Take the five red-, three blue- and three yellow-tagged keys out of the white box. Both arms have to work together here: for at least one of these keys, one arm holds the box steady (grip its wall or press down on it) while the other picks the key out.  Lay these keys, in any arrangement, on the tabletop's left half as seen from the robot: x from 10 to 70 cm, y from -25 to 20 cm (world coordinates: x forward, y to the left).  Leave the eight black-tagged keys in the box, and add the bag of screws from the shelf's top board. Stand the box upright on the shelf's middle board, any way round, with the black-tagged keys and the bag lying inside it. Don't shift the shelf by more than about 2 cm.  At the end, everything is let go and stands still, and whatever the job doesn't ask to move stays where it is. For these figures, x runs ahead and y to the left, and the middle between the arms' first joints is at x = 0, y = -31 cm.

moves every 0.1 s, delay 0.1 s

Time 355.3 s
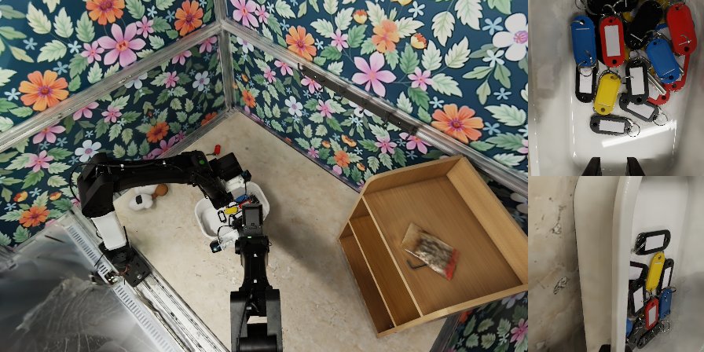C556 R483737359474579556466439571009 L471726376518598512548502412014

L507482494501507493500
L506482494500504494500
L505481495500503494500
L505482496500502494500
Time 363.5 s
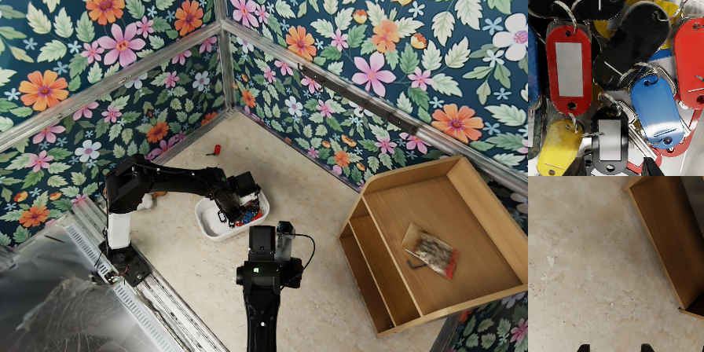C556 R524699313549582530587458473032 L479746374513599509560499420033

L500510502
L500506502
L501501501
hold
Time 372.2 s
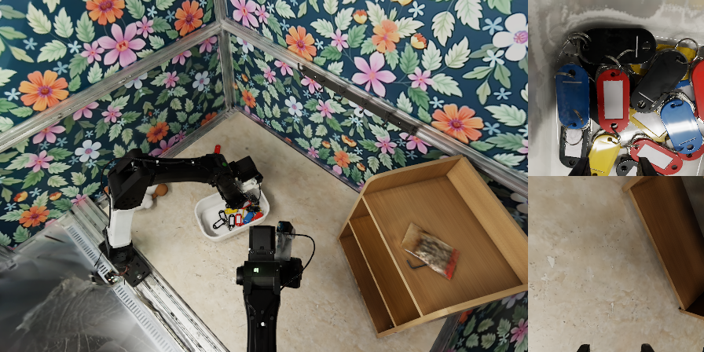C556 R524699313549582530587459473032 L480741383514599508556499417027

L499519500
L499517500
L498516500
L498516500499500503500
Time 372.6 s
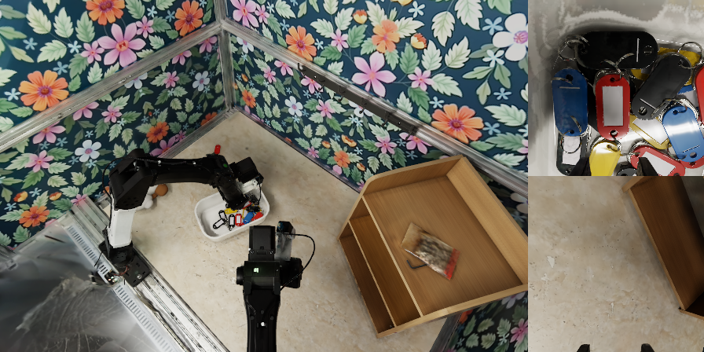C556 R524699313549582530587459473032 L481742383514599509556499417027

L498516499499500503500
L497514499
L498508499
L500502500
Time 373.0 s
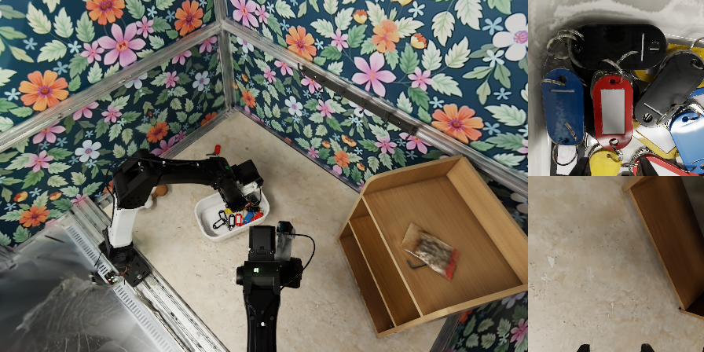C556 R524699313549582530587459473032 L480746382511599507556500417027

hold
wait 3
L500502500
L501505500
L500508500
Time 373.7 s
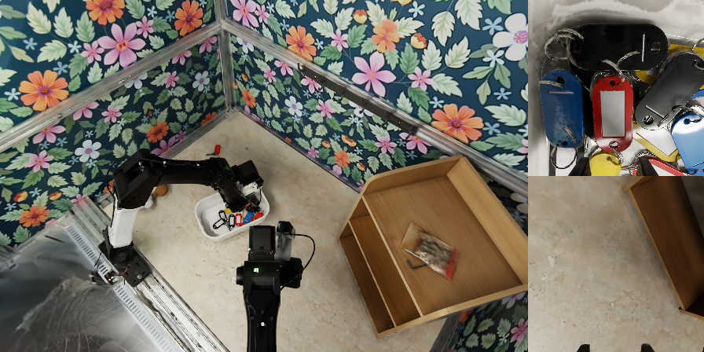C556 R524699313549582530587459473032 L480746382512599507556500417027

L500510500
L499508500
L499505500
L499503500
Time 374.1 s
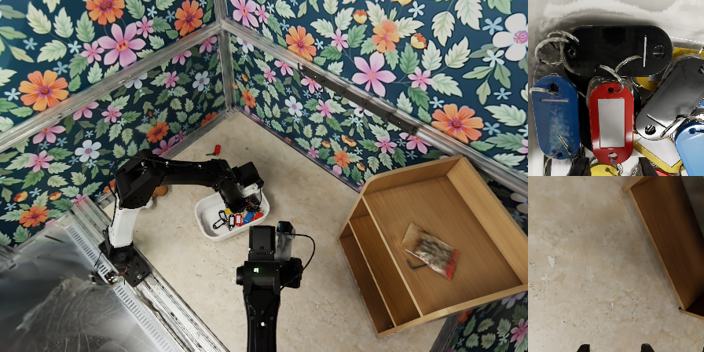C556 R524699313549582530587459473032 L481749382512599507556500417027

L499502500
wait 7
L506500505
L513500509
L512499509
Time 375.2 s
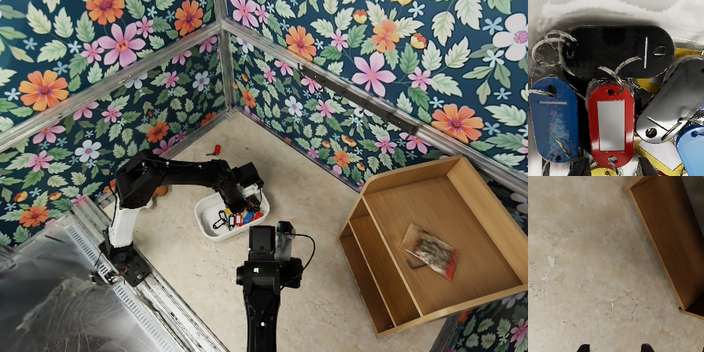C556 R524699313549582530587459473032 L481749383512599507556500417027

L508499507
L503500504
L502499503
L502499503500499499487
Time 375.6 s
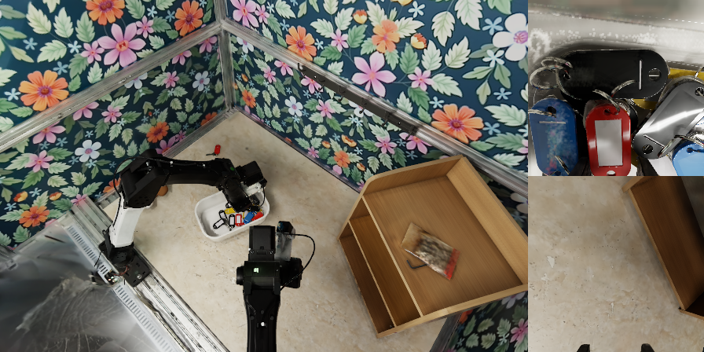C556 R524699313549582530587459473032 L483749384511599507556500417027

L502499504500499499487
L502500503500499499492
L503500502500500499493
L502500501500500500493
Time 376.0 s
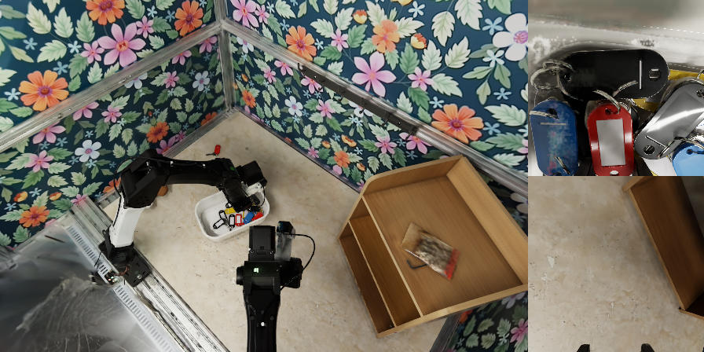C556 R524699313549582530587459473032 L483749384512599507556500417022

L502500501
hold
L499484499
L498467498
